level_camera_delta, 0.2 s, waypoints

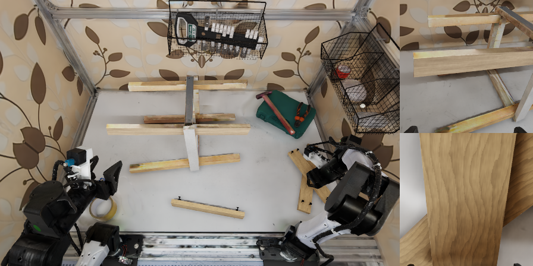R 457 833 331, -3 100 6, 91 0 41, 69. L -257 559 271, 26 28 92, 97 -7 -25, 67. Camera 873, 0 83 55, 100 0 0

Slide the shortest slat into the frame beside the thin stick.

R499508499500502499501 L500501500500499500501
